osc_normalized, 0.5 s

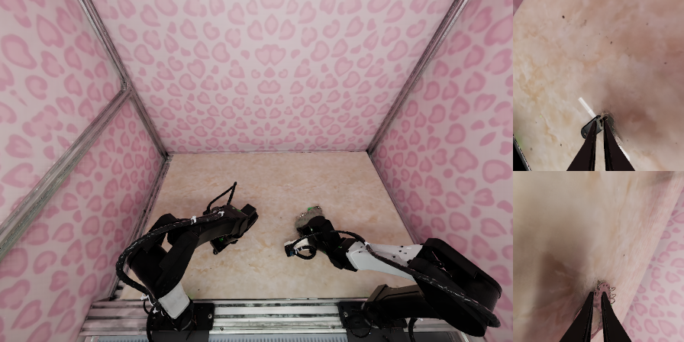R 276 -114 24, 60 34 -72, 62 36 69, 11. L 239 221 30, 15 48 -86, 72 -65 -24, 10. Camera -49 60 800, 64 0 -77, -1 -100 -1

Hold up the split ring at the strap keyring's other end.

[0.041, -0.005, -0.021, 0.055, -0.072, 0.196, 0.75, 0.010, -0.010, -0.013, 0.004, -0.001, 0.004, 1.00]
